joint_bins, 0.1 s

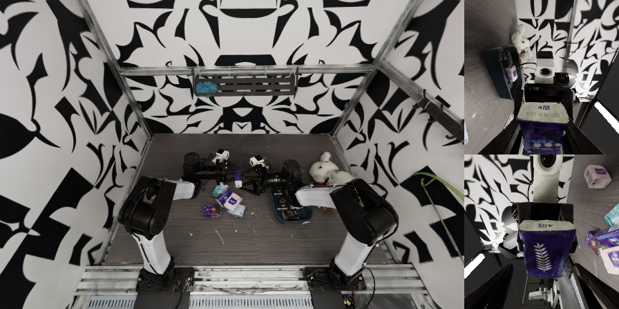R joints 28 107 47 60 -65 90, 298 24 198, -4 100 0, 2 0 -100, 84. L joints -16 108 49 62 75 -93, 341 40 195, -1 -100 0, 1 0 100, 42. Camera -54 65 801, 63 0 -78, 0 -100 0

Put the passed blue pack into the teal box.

129 129 129 128 129 128 234 128 128 128 128 128 128 94
